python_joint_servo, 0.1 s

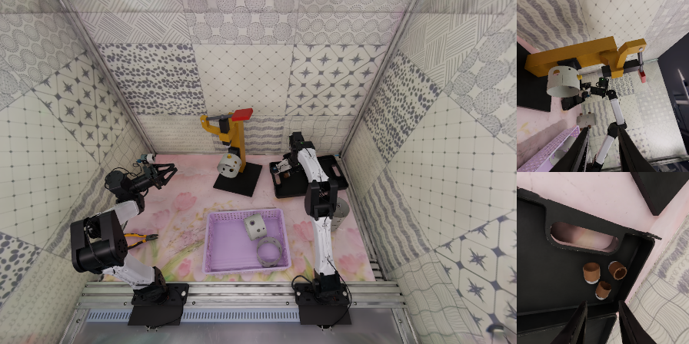R joints 7 142 137 -64 -4 -109, 561 -225 95, 35 12 -93, 83 42 36, 34. L joints 20 94 49 57 76 -90, 399 284 280, 56 -82 7, -19 -5 98, 32. Camera -118 -60 895, 63 -1 -78, 0 -100 1
right.servo_j([0.123, 2.472, 2.392, -1.110, -0.069, -1.899])
right.gripper.move(0.034)
left.servo_j([0.358, 1.633, 0.855, 0.995, 1.330, -1.576])
left.gripper.move(0.032)

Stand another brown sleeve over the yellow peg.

right.servo_j([0.119, 2.498, 2.397, -1.153, -0.074, -1.917])
right.gripper.move(0.035)
